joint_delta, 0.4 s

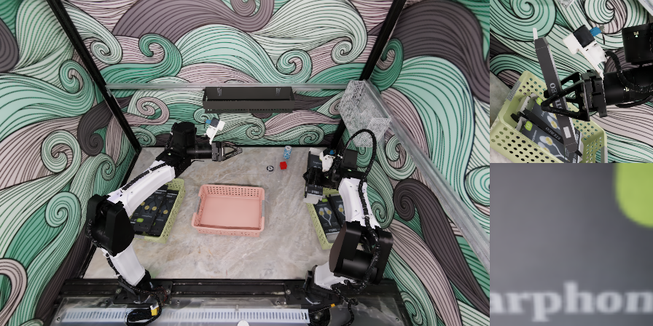R joints -17 86 70 -40 -26 -3, 383 -341 187, 61 28 -74, 2 -94 -34, 70. L joints -24 103 90 -1 55 -32, 389 -31 344, 15 -98 -13, -71 -20 67, 89. Camera -133 -66 883, 65 1 -76, 0 -100 -1

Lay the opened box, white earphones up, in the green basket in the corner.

R421574580205702227496 L522435507256524703501
